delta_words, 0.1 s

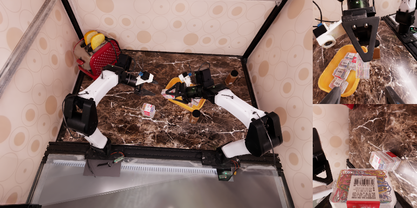R 93 727 447, -85 51 14, 52 85 4, 68. L 3 690 464, 93 35 -13, -21 20 -96, 56. Camera 917, 2 88 48, 100 -2 0

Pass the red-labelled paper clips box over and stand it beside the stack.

R left 2 up 13 away 2 tipaway 2 tipleft 1 close 13 L tipaway 0 close 1
